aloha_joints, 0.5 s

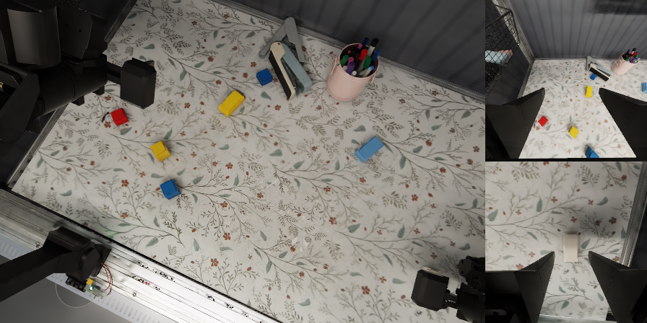R joints -26 82 51 -48 -7 -33, 250 -404 72, 23 2 -97, 13 -99 1, 53. L joints 0 70 75 -44 0 -1, 355 304 296, 78 0 -63, 1 -100 1, 86. Camera 152 4 743, 25 11 -96, 41 -91 0
[0.007, 1.218, 1.312, -0.769, 0.005, -0.010, 1.00, -0.449, 1.427, 0.893, -0.843, -0.116, -0.575, 0.62]

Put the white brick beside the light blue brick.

[0.007, 1.218, 1.312, -0.769, 0.005, -0.010, 1.00, -0.467, 1.459, 0.860, -0.798, -0.123, -0.605, 0.63]
